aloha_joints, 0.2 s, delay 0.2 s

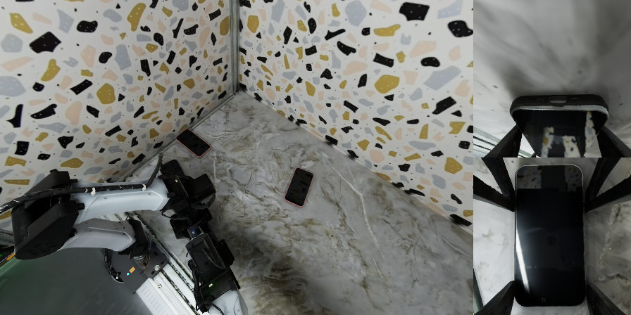R joints 74 113 69 -18 1 -1, 133 128 26, 17 43 -89, 96 -27 5, 71. L joints -16 77 32 -46 15 -90, 158 216 19, -6 -25 -97, 96 -28 1, 74. Camera 120 2 769, 38 35 -86, 67 -74 0
[-0.271, 1.342, 0.562, -0.800, 0.253, -1.565, 0.79, 1.297, 1.976, 1.205, -0.320, 0.012, -0.022, 0.76]

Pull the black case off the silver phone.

[-0.282, 1.402, 0.500, -0.673, 0.259, -1.549, 0.64, 1.319, 1.969, 1.210, -0.340, 0.101, -0.046, 0.65]
